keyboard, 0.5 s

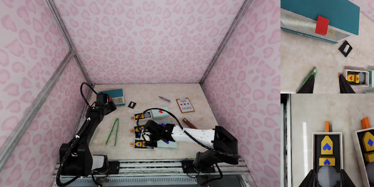R 32 816 253, -49 87 2, 5 0 100, 41. L -209 730 474, 12 77 62, 87 -38 31, 40. Camera 893, 0 77 64, 100 0 0

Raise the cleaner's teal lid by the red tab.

R> x1 L> a9 f11 w16 i7 e2 j12
